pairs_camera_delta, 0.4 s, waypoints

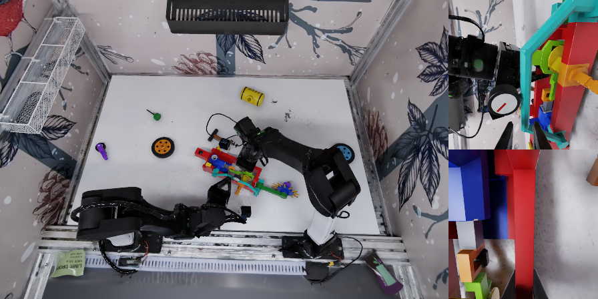R 70 53 955, -22 34 91, 44 -80 40, 12. L 11 109 852, 42 -68 60, -9 63 77, 19. Camera 908, -1 -45 -89

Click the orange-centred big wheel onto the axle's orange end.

R: rotation rx=+0.0 ry=+0.0 rz=-0.1 grip=-12 | L: position x=-14 y=+12 z=-11 rotation rx=-1.1 ry=-1.0 rz=-0.6 grip=-1
